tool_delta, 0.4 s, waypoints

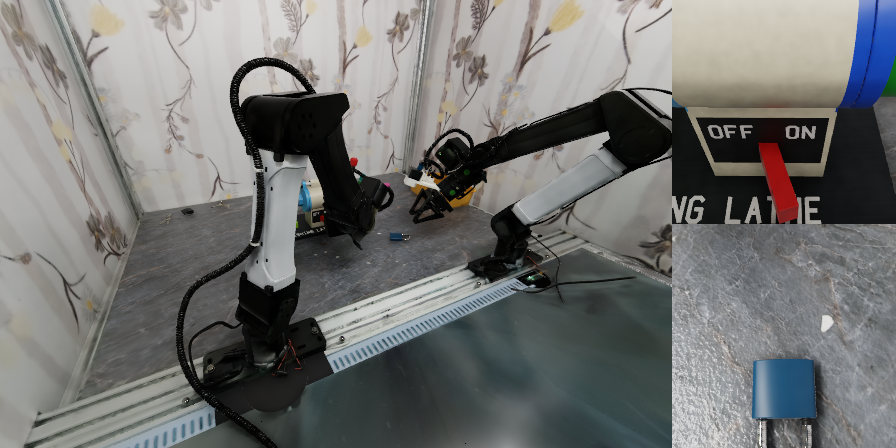R 228 350 691, -70 72 3, 8 3 100, 53. L -10 369 690, -38 43 82, 91 1 42, 26. Camera 430, 0 48 88, 100 0 0

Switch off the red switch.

R510498493502503499501 L500500500500500500499
